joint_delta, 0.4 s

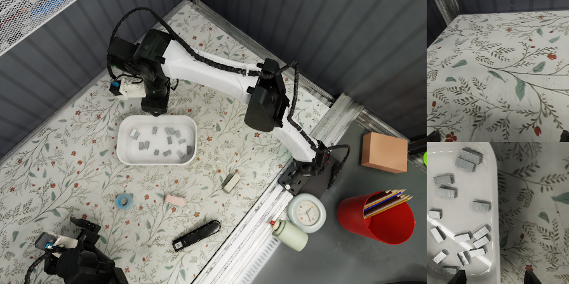R joints 20 133 132 -79 -8 -18, 454 -119 129, 11 19 -98, 62 -78 -8, 42. L joints -5 100 26 49 -21 0, 406 327 62, 88 27 -39, 23 -96 -16, 96. Camera 139 -8 760, 18 -21 -96, -76 -65 0

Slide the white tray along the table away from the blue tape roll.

R504504506476490493498
